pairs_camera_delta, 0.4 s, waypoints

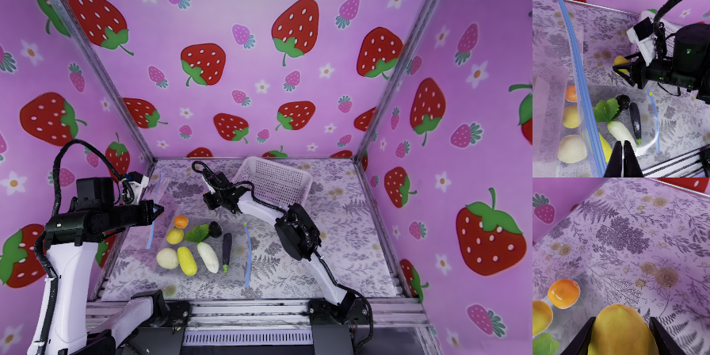R -236 84 926, -61 7 79, 71 -40 58, 49. L -327 99 669, 35 -1 94, 93 -12 -35, 3. Camera 900, 0 -63 -78

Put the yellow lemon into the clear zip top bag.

R: position x=-49 y=+65 z=-4 rotation rx=-1.5 ry=-6.4 rz=-14.3 grip=-42 | L: position x=+0 y=+0 z=+0 grip=-3
